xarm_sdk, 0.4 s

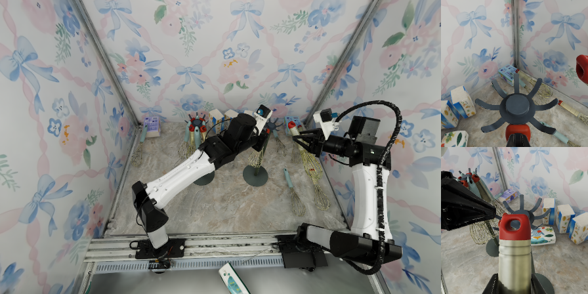R 283 -230 416, 57 77 -30, 75 -63 -19, 26. L 322 -113 412, 64 -70 -30, -74 -68 1, 6. Camera -130 79 913, 60 -5 -80, -4 -100 3
right.set_servo_cartesian([283.3, -230.1, 416.0, -146.8, -69.3, 18.3])
right.set_gripper_position(234)
left.set_servo_cartesian([322.3, -112.9, 411.7, 179.0, -72.5, -46.6])
left.set_gripper_position(51)

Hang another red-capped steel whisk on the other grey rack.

right.set_servo_cartesian([282.5, -217.1, 394.7, -141.3, -66.0, 15.8])
right.set_gripper_position(0)
left.set_servo_cartesian([322.1, -112.7, 411.7, 178.6, -72.5, -46.2])
left.set_gripper_position(0)
